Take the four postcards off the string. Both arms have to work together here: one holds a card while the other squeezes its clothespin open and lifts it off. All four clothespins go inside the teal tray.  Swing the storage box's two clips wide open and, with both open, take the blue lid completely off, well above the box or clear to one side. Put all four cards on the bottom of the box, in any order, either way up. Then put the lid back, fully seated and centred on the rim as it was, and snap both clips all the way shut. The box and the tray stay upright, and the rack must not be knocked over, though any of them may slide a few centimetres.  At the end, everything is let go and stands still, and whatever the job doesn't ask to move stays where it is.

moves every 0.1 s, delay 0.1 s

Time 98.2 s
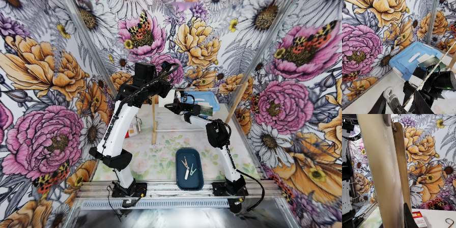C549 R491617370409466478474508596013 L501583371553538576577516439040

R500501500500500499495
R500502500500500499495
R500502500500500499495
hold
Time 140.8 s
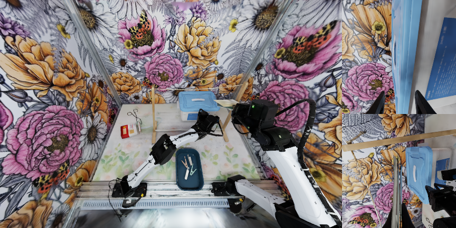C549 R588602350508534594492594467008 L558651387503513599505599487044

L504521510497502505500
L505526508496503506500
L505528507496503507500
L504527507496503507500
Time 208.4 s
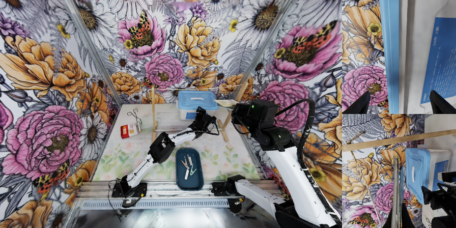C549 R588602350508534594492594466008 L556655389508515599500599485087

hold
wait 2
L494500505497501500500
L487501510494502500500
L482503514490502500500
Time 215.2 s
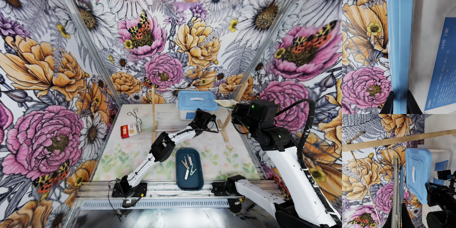C549 R588602350508534594492594466008 L556654393508515599500599485020

L501490500498501500500
L501490500
L500492500
L499496500
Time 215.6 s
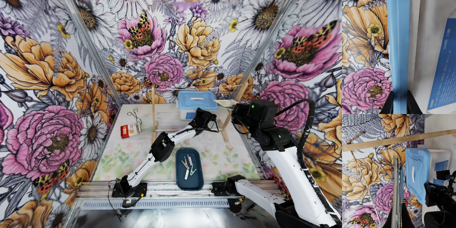C549 R588602350508534594492594466008 L557653393508516598499599484020

L499497500
L499496500
L499496500
L499495500
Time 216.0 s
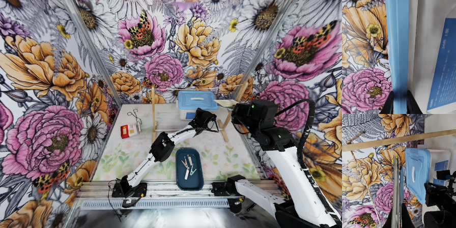C549 R588602350508534594492594466008 L557653393508517598498598483020

L499495500
L499495500
L500494500
L500495500
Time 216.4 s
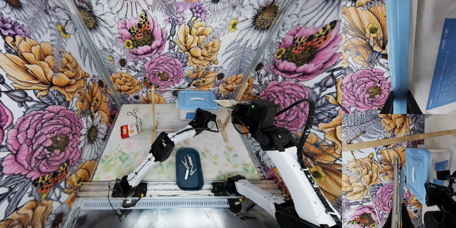C549 R588602350508534594492594466008 L557653393508518598499598482020

L500495500
L500495500
L500495500
L500495500
L500495500
L500495500
L500496500
L500496500
L500497500
L500497500
L500497500
L500497500
L500497500
L499497500
L499497500
L500497500501499499480
L500497500501499499480
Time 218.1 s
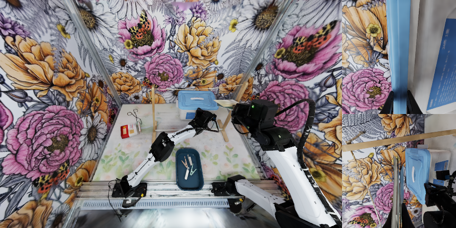C549 R588602350508534594492594466008 L557653393508518598499598482017

L500498500501499499487
L499499500500499499487
L499499500500499499487
hold
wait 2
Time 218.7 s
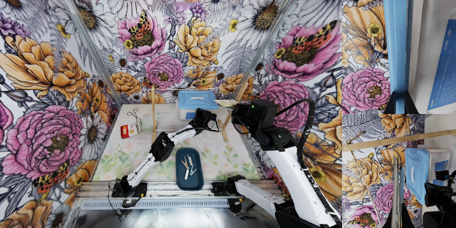C549 R588602350508534594492594466008 L557652393508517598500598483014

hold
hold
hold
hold
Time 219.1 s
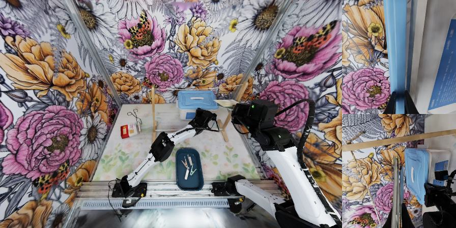C549 R588602350508534594492594466008 L557652393508517598501599483014

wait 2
L499499499502501501490
L499497499504501501490
L499496498511501501490
L498492497517500500490
L498490496521500500490
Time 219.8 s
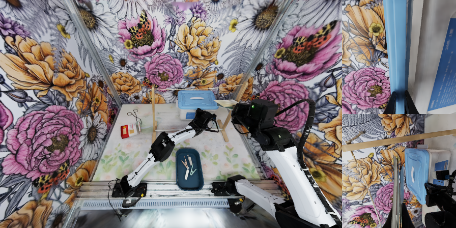C549 R588602350508534594492594466008 L556653394508513599501599487014

L499489496523500500490
L500489494522500499490
L502494493520500499490
L503509489513501501490
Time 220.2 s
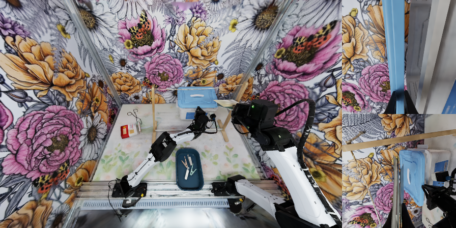C549 R588602350508534594492594466008 L555647393507493600503600507013

L504520487507502503490
L505525487503502505490
L507522489502503504490
L509520488501503504490
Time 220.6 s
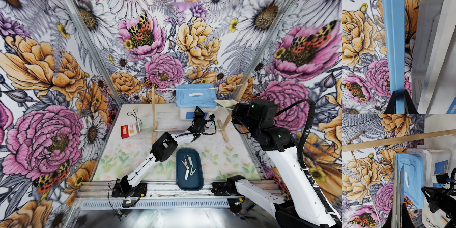C549 R588602350508534594492594466008 L553646392504485599504599515013

L509522488500504504490
L508525489498504505490
L508524489498504505490
L507518491499504503490
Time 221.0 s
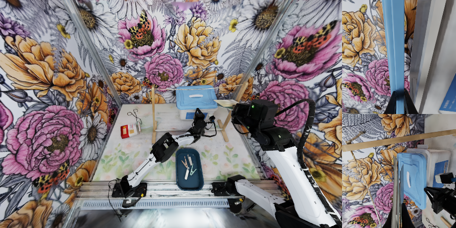C549 R588602350508534594492594466008 L553649390504485599503599515013

L508512492500504502490
L507509493500504502490
L507508494501504501490
L507508494501504501490
L507508494501504501490
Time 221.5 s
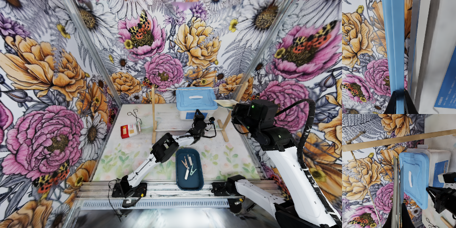C549 R588602350508534594492594466008 L553651389504486599502599514013

L507508495500504502490
L507506496500503502490
L505503498500503502490
L503501500
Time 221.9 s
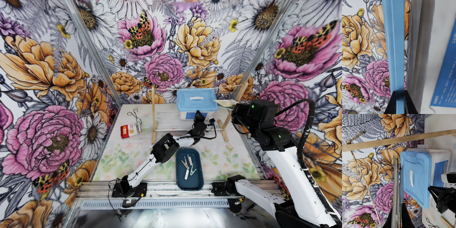C549 R588602350508534594492594466008 L554653388506486599502599514013

L501502501
hold
L499501501
hold
